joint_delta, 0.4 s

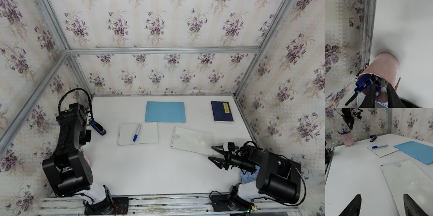R joints -28 84 27 -48 -81 -98, 210 -226 112, 43 89 -14, 89 -44 -9, 60. L joints 20 91 78 -73 -20 10, 253 456 155, -4 35 -94, 18 -92 -35, 14. Camera -129 56 882, 65 -3 -76, -3 -100 2

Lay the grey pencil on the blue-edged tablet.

R500500500500500500501 L501495492501505501486
